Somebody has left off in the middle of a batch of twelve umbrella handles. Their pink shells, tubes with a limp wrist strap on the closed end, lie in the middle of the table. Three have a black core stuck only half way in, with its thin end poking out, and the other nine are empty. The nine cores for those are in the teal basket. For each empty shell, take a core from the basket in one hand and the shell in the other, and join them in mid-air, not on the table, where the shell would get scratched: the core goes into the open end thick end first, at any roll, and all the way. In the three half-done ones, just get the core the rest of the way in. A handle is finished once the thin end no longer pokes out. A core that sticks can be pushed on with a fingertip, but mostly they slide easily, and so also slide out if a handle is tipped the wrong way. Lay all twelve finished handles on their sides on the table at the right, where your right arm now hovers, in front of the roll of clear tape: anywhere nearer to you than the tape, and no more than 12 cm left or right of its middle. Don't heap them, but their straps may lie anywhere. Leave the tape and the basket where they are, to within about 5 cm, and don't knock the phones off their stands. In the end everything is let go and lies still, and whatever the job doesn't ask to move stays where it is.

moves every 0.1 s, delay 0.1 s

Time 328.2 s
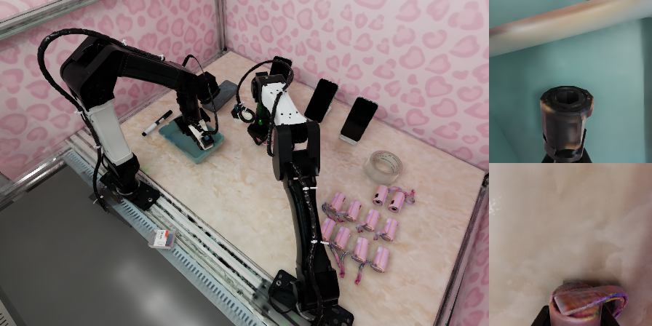C555 R513683403494599508550496586031 L458681404499600500417499444013

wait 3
R500483500503500501490 L500483500
R500466499505500501490 L500465500
R501460498505507505490 L502453498499494497490
R501453497505514508490 L505446498499487493490
R500452496503520511490 L505452491497481492490
R500457495501524512490 L506461484493477491490
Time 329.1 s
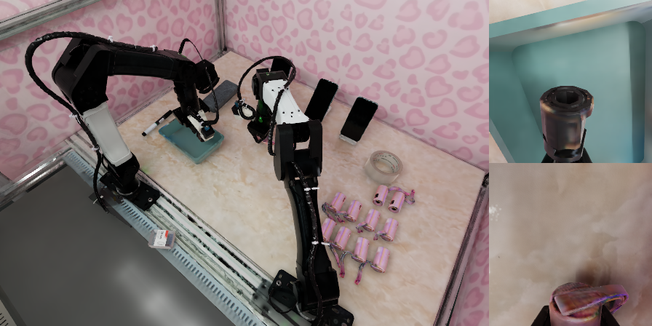C555 R513677402492599509555497583031 L459670404502600501420502439013

R501464493498526513490 L508468481491474491490
R500466492498527513490 L512470480490473489490
R499465492497527513490 L515472480490473489490
R499464491496526513490 L518473480490473488490
R499467489495526512490 L520475479490473488490
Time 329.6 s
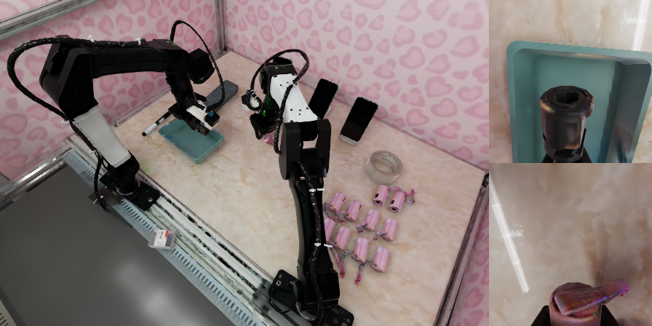C555 R514672400483598507578509562031 L461661399511599494442502418013

R499469488495526512490 L521476478489474488490
R499470488496527512490 L521477479488474489490
R499471487497527513490 L521478480487474489490
R499473489498527513490 L521479480486474490490
R499476493498527513490 L522478480486474489490
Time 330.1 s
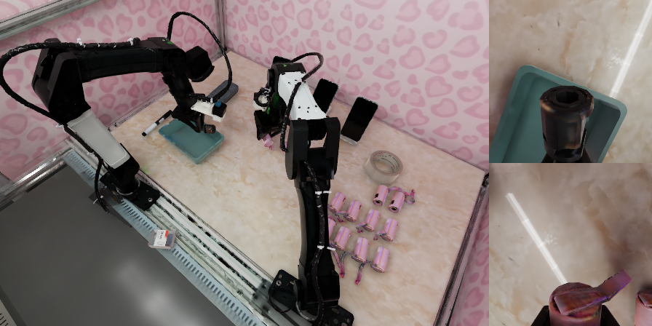C555 R515668393473596502592525530031 L466656391523596486473493404013

R499478495499527513490 L521478479485475490490
R498480495498526513490 L521478479484475490490
R498480494498526513490 L521479480483476491490
R498479496498526513490 L521480480482476492490
R498479495497526513490 L521480480482477492490
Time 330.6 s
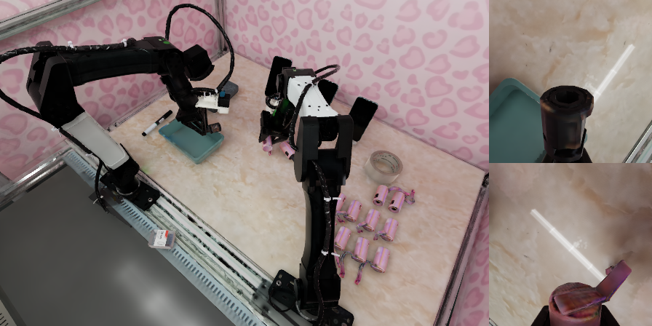C555 R516667388464593503593536500031 L470652384532592479499478403013

R498479495497526513490 L521480481481478492490
R498480494496525513490 L521479481481478493490
R499481494496525513490 L521480480480479494490
R499481494495525513490 L521480479479480494490
R499481494495525513490 L521480480479480495490
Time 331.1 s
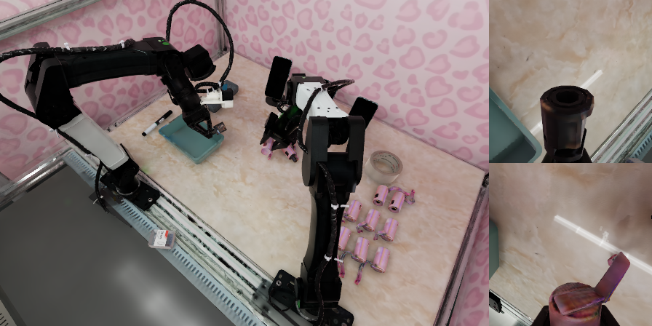C555 R517666383454589504583544467031 L475648378541586469524457413013

R499481494494524513490 L521479480478481496490
R499481493494524514490 L521479480478482496490
R499482493493523514490 L521478479477483497490
R499482492493523514490 L521478479477483497490
R498482492493523513490 L521478479476484499490
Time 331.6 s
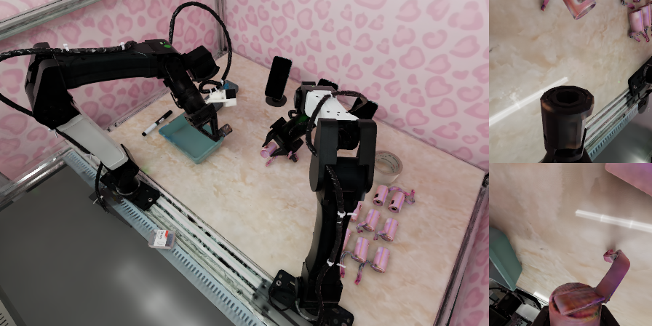C555 R518666378444583507561547436031 L481644370549576458545436437013

R498482491492522513490 L521478479476484499490
R498481490491522514490 L521477478476485500490
R498481491491522514490 L521477478475486501490
R497482488490521514490 L522477477475487502490
R496481488490521514490 L523477476474488503490
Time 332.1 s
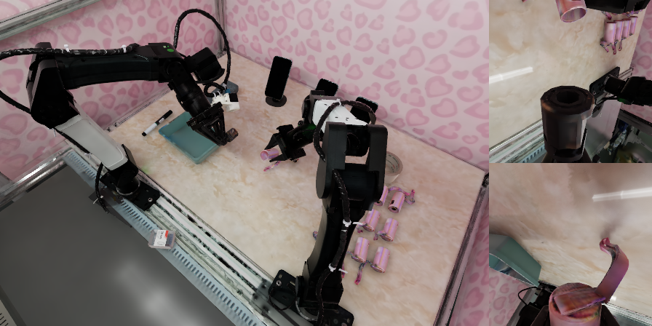C555 R518665373437577510537541417031 L486639363553567449558427463013

R494479487490520514490 L526479475474489504490
R493479487490519514490 L528482477475491505490
R494480492494515511490 L524486484481493503490
R491479494497510508490 L522490490486495501490
R489479495499507506490 L521491493490496498490
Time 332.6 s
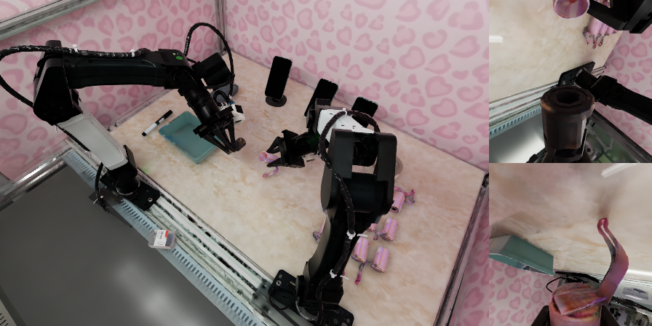C555 R516662367430570513511529405031 L493637354554558438569428493013

R488479494500505505490 L520494494491498497490
R489480494501504504490 L518496494493499497490
R488482494502502504490 L515497495494499498490
R487484494502502503490 L513497495494500497490
R488484494502501503490 L513496495495500497490
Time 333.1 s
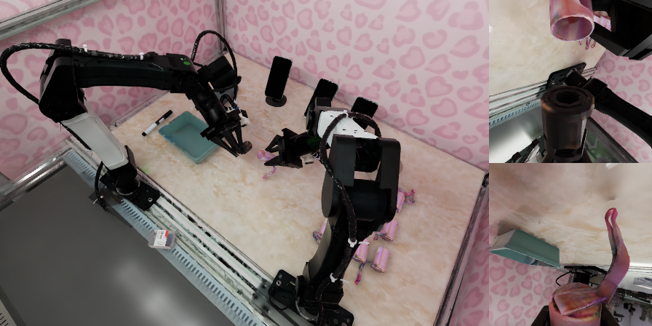C555 R515659366429568515505526404031 L497638353555555436571429500013

R488484494502501503490 L513497495495500497490
R490485495503501503490 L511496495496500497490
R492487496503501503490 L509495495496501496490
R494488497503500502490 L507494496497501496490
R495488498504500502490 L506494497498502496490
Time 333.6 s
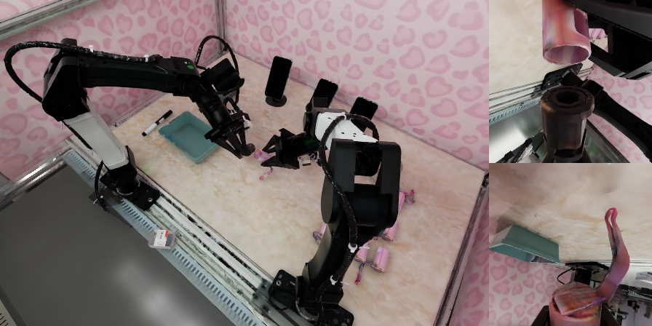C555 R512658364428568515502524403031 L499639352555553436572430504013

R495489498504499502490 L505494497498502496490
R495489498504499502490 L505494497498502496490
R495490498503499501490 L505494497499502496490
R497494499 L503495498500501497490
R498498499 L502497499
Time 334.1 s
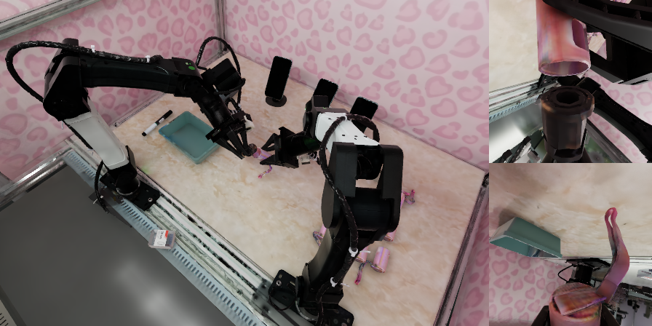C555 R511655364427567517502527404031 L500638352556551434570429504013

L501498500
hold
hold
hold
R501498497502499502490
R502495494504498504490
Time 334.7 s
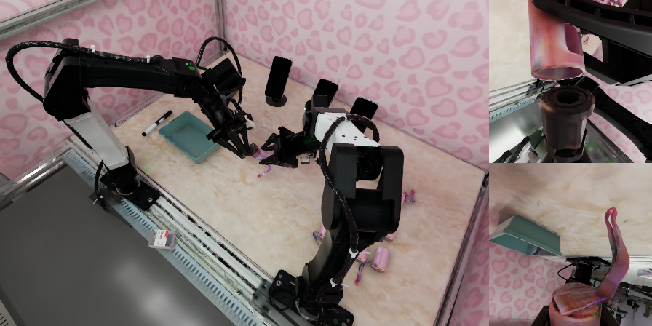C555 R511655364427566517502527404031 L501638352556550434569428504013

R500492494504498504490
R498489496504498502490
R497488500504499501490
R497489501
R497490503
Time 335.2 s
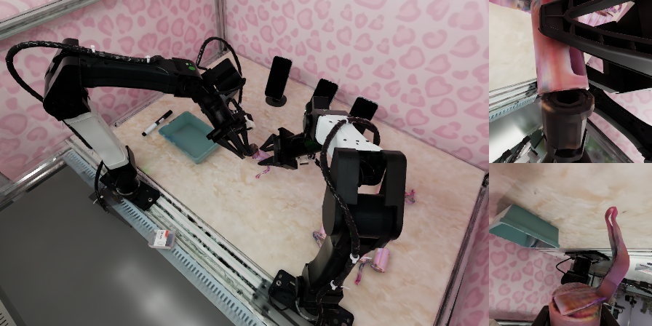C555 R510653362425564517503529404031 L501637351556550434569428504013

R496488504
R495487506
R495485508
R495484510505497500490
R495485510506495500490 L500501502
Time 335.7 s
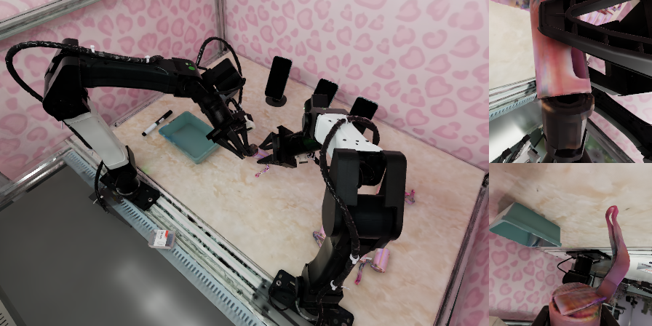C555 R509651363425564518503530405031 L501637351556549433569428504013

R495485510511492499490 L501502502
R495488510515488498490 L500503502
R494489509519485498490 L500504502
R493489509522483497490 L500505502
R492489506524481497490 L500504502
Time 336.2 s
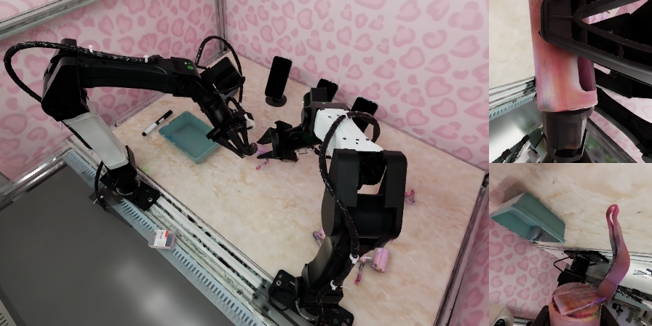C555 R509649365426564519512541410031 L501636351556548433568427504013

R491489504525481497490 L500504502
R491489501525481497490 L500503501
R491489497525481497490 L501502501
R493490496520485498490 L502501501
R493492493515488499490
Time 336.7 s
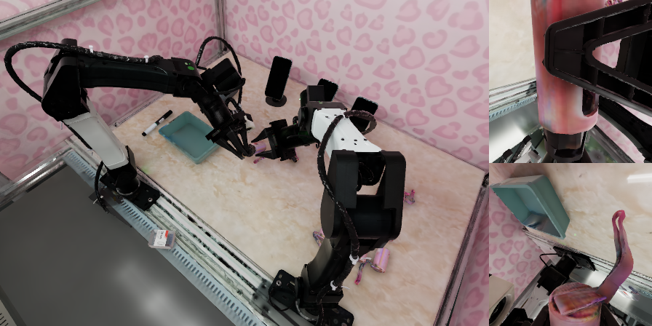C555 R506647366425563521531561427031 L501637351555550434570428504013

R494494492512491499490
R496495494508493499490 L500498500
R498496497506495499490 L500497500
R500498499504497500490 L500496499
R500499500503498500490 L500496499
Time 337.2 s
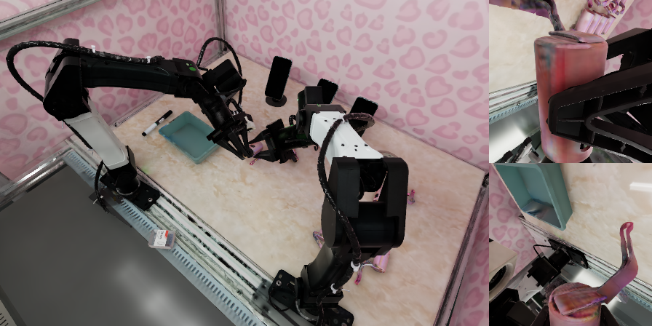C555 R504646364424561521538568437031 L501638351555551434570429504013

L500496499
L500496499
L500497499
L500497499
L500497499
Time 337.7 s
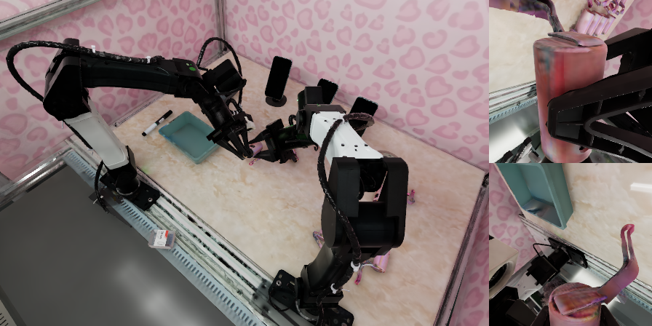C555 R504645364424561521538569439031 L501638351555551434570429504013

L500497499
L500497499
L500497500
L500498500
hold
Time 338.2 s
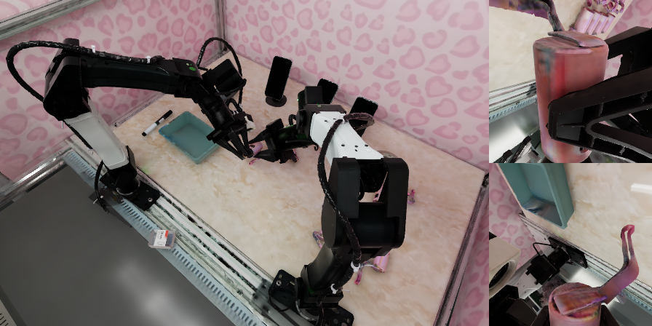C555 R504645364423561521539570440031 L501638351555551434570429504013

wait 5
L500499500500500499516
L500499500500500499516
L500499500500500499514
hold
L499502499
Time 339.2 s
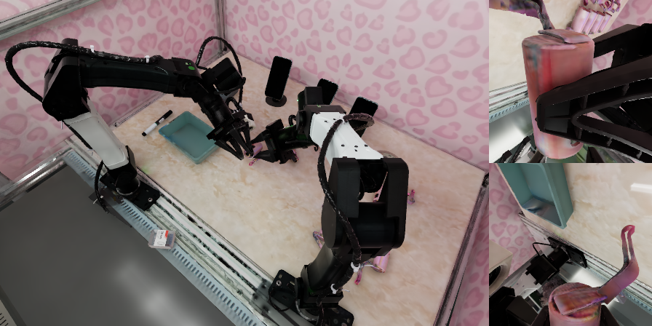C555 R504645363423561521539570439031 L501637351556549434569427504028

L499502499
L491495499
L483489499
R515495500496504501490 L475484505502500501500
R529490500492507503490 L470484510504500502500
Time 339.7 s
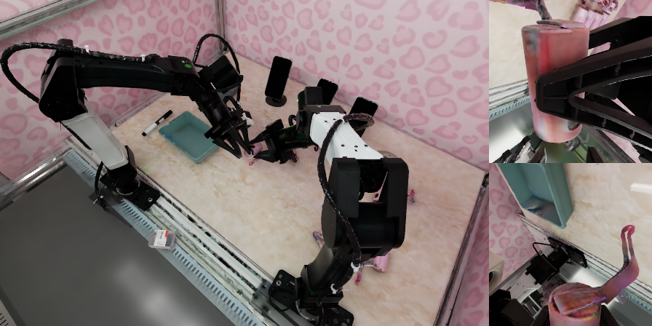C555 R504646363423561521539569439031 L499635352557549434568427504028

R530488499492507504490 L475490509504500503500
R533490499491508507490 L475499511507500503500
R532498495487509510490 L473508513511500503500
R525501494488507509490 L477510513511499503500
R528503496487509511490 L477515514513499504500
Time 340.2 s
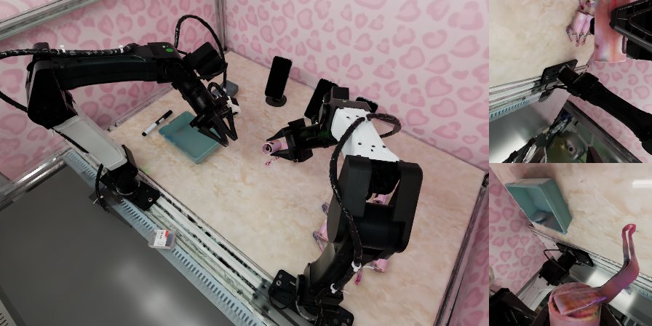C555 R520643363424560526524563426031 L490629358561553441566425499028

R529503496487511513490 L476521515515499506500
R532503497486513516490 L475526519517498507500
R535504497485515517490 L474528520519498508500
R530504497486515518490 L474527520520499508500
R525502497488514518490 L474526520520500509500
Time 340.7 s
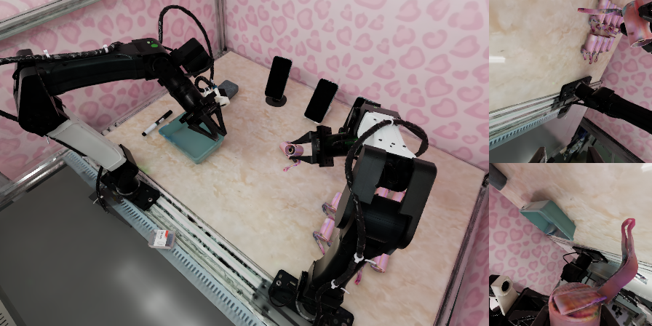C555 R533645362422554532504554416031 L484633364562563452566426488028

R519500498491510514490 L475526520520500510500
R515502498492507511490 L475527520519501511500
R514504497495502503490 L474527520519501512500
R517503498499498496490 L474527520519501512500
R524503498502494488490 L473526520519502513500
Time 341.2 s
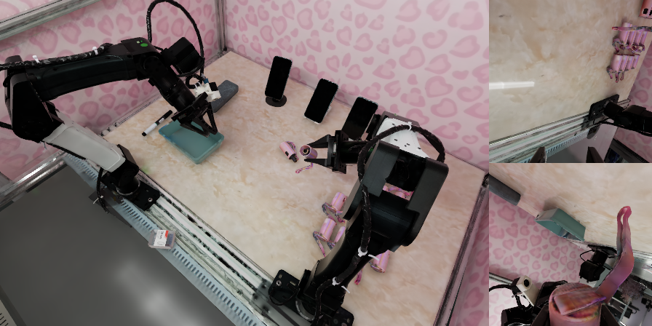C555 R543645361422550537490549413031 L477638371558576470570435471028

R530508496502491482490 L473525520519502514500
R533513493501489479490 L473525521518503515500
R534515491500488478490 L472525521518503516500
R534516490499487477490 L471525521517504516500
R535516490499486476490 L471524521517504517500
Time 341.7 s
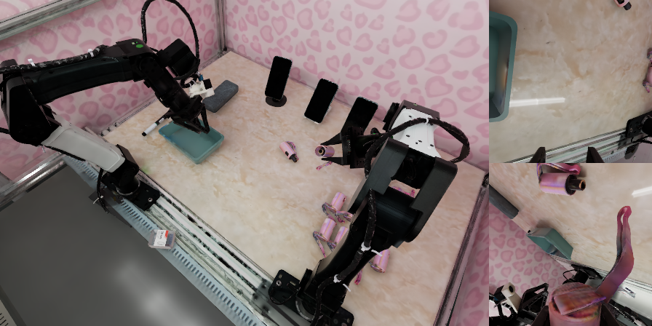C555 R554646361432564536509555417031 L471643378550585484574449457028

R536516489498485476490 L470524521516505517500
R537516489498485476490 L470524521516505518500
R540517489494484478490 L468524522515505519500
R543517488491483480490 L468524522515506519500
R544517489491483480490 L466524524514506520500
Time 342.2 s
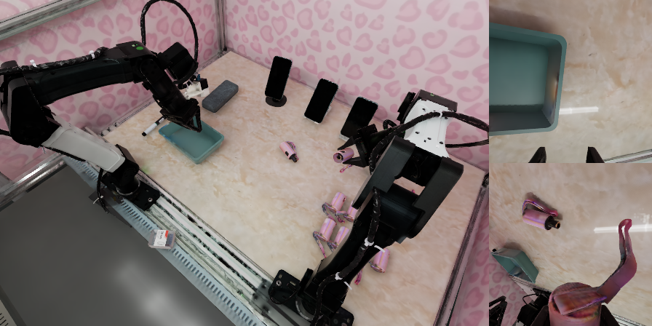C555 R568648360450582529538551423031 L463649385538593499577468446028

R542518486491483479490 L465525525513506521500
R540519483490482479490 L464526527512507521500
R541520485490482479490 L462528529511508522500
R540530487486481482490 L471523521508506518500
R537539487482481485490 L481515513505505513500
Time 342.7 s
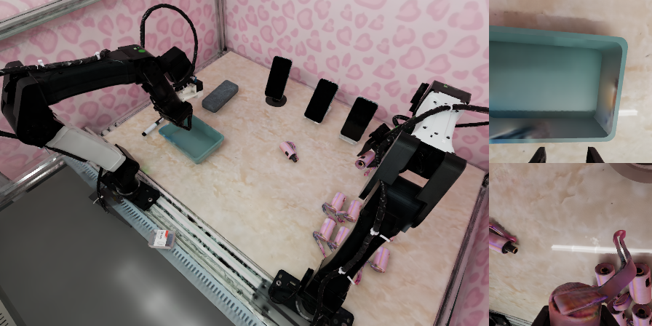C555 R583652359470594516564533430031 L453655394521597510578489438028

R528547489484482484490 L489509506503504509500
R519551489488483482490 L491508504502502507500
R512537490492487485490 L491508503501501507500
R508530497497489484490 L491508502501500506500
R510521504503490483490 L492507501500500506500
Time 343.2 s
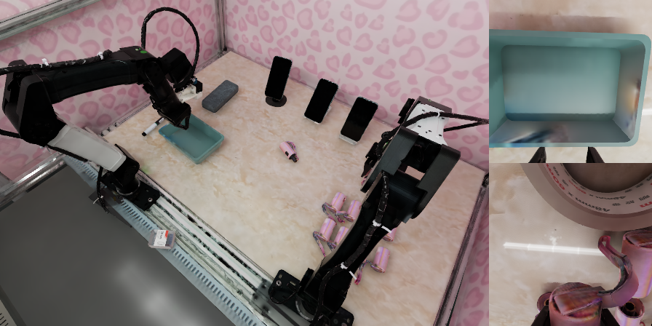C555 R591669354484599497579511440031 L451657396517598513576496435028

R509521502504492484490 L494505500500500504500
R509513503503494487490 L497502500
R509510506504496489490 L498501499
R508509506505497491490
R505509503504498493490
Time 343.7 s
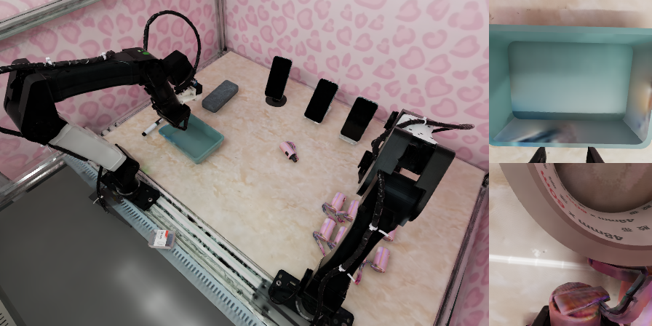C555 R592677354496600500584503446031 L450658397513598514576500435028

R504507503503498494490
R504506503503499495490
R503506503503499495490
R502506502503499495490
R502506502503499495490
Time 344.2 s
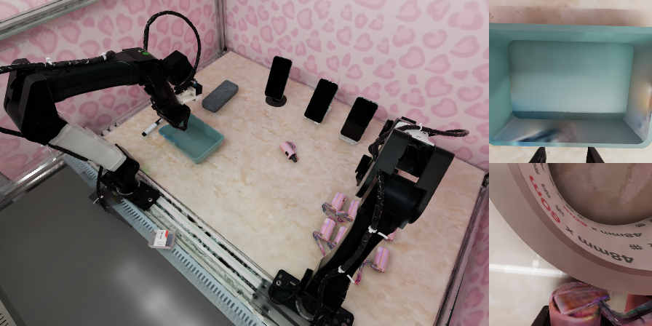C555 R592681355500600504584502446031 L449658397512598514576500435028

R502503502502499496490
R503500502502499496490
R502499501500499497490
hold
hold
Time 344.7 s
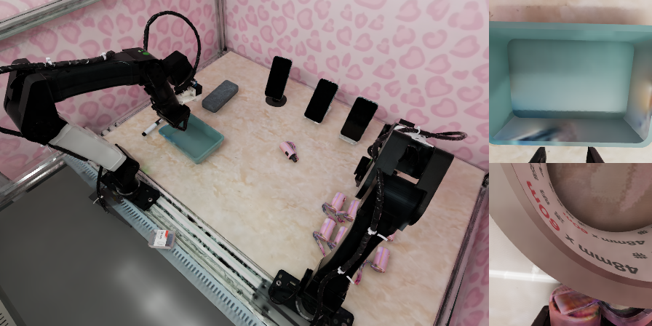C555 R593682355502600508584502446031 L449658397512598514576500435028

hold
hold
R500497499500499499514
R500495499500499499509
R499478500500499499508
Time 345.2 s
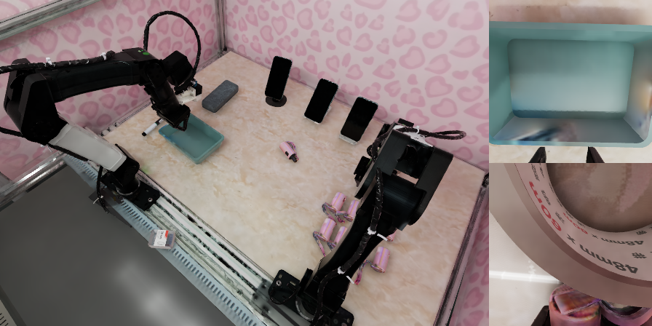C555 R593682355504600507585501447036 L449658397512598514576500435028

R498462500
R486454507502492500500
R475451514505485500500
R463467516505479501500
R457483518504477502500
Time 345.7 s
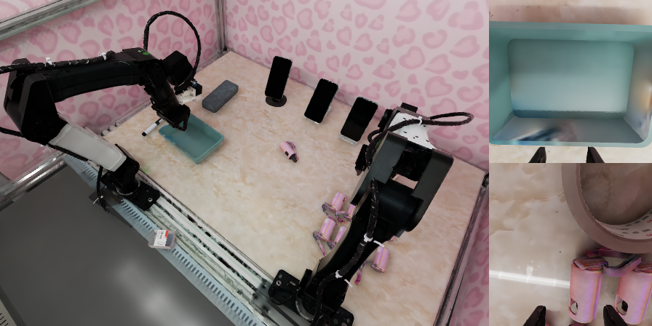C555 R589668358506599511589500455040 L449658397512598514576500435028

R469496513502483503500
R470502513503483503500
R468504514504481503500
R463504517506478503500
R459501522508475503500
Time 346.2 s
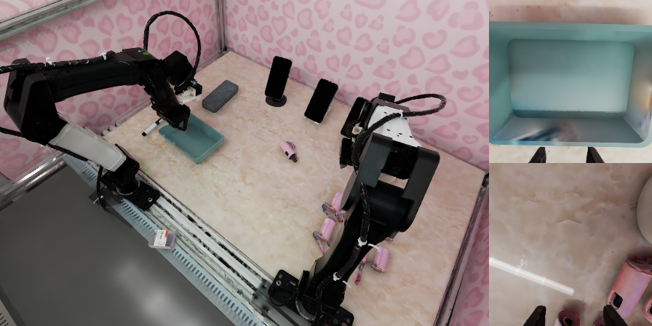C555 R576666364503599515598500479040 L449658397512598514576500435028

R460500524509475503500
R462500524509475502500
R461501524509475502500
R459502524509475503500
R458502524509476503500
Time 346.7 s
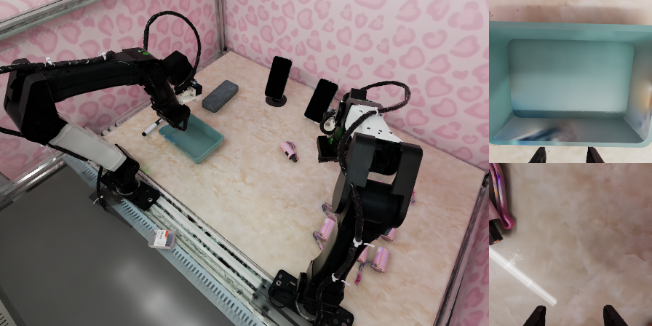C555 R561667371497597523599501511040 L449658397512598514576500435028

R461502524509478503500
R468503519507482503500
R473504516505486504500
R477506514503489504500
R479507513502491504500
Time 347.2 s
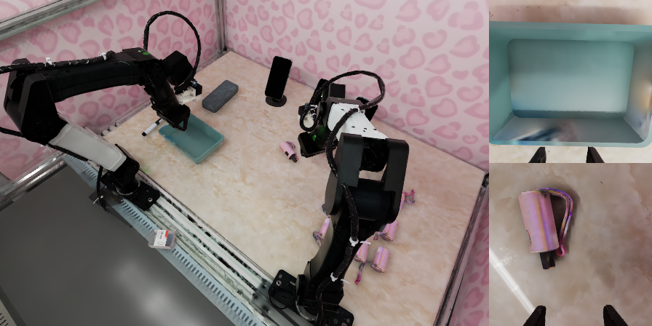C555 R549666378490595530594499534040 L449658397512598514576500435028

R480508513502492503500
R483508513501493503500
R486509512501494504500
R487508512501495504500
R488507513501495504500
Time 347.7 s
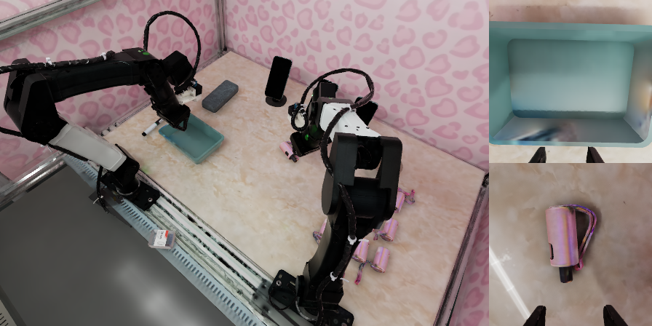C555 R543666380488594531591498542040 L449658397512598514576500435028

R486506513501495504500
R488506512501496504500
R491506510501497503500
R493506509500498503500
R494506509500498503500
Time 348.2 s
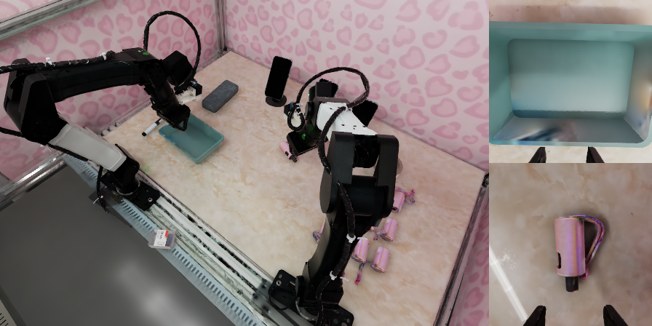C555 R541666381486594532589498546040 L449658397512598514576500435028

R495506508500499503500
R495506508500499503500
R496506506500499503500
R496503504
R498500503
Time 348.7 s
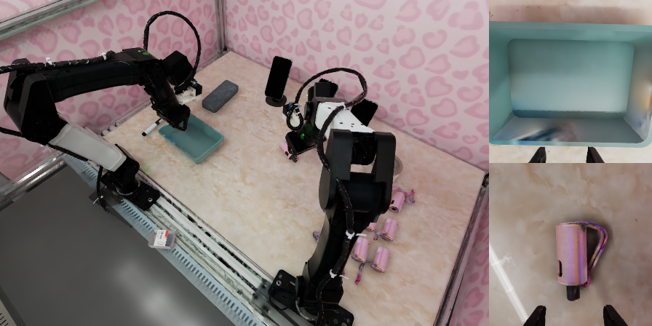C555 R540668383484594531589499546040 L449658397512598514576500435028

R499498502
hold
hold
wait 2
R497508508
R493515516499499500500
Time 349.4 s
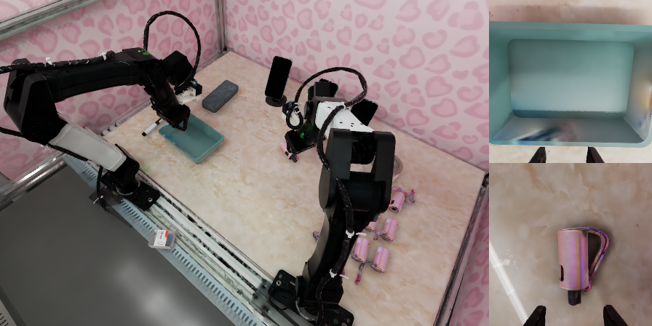C555 R539668384483593532588500547040 L449658397512598514576500435028

R493515516
R493518513
R495516509
R497515510
R497515509
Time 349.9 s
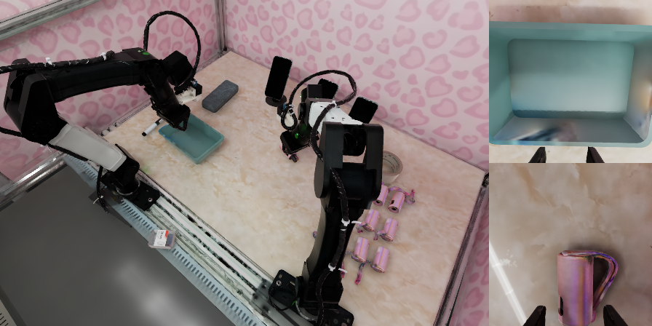C555 R536674388482594530587501549040 L449658397512598514576500435028

R498513508
R499510506
R499508505
R499508504
R499510503
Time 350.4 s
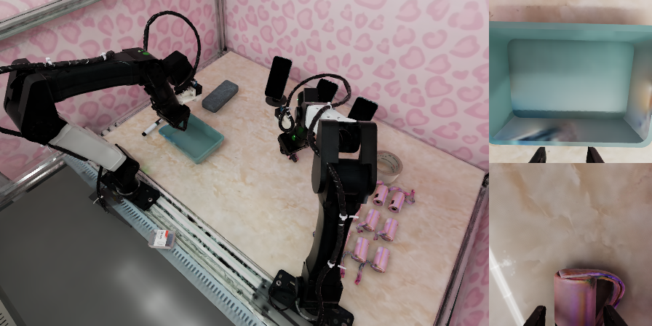C555 R535679391482593531587500549040 L449658397512598514576500435028

R499511503
R500510502
R501507500
R501504500
R501503499
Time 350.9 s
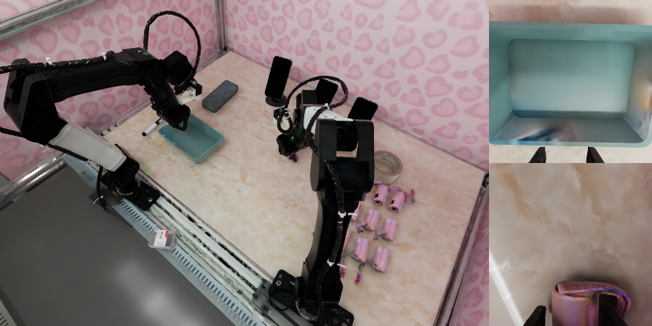C555 R535681392482593532587500549040 L449658397512598514576500435028

R501503499
R501503499
R501503498
R502503498
R502503498
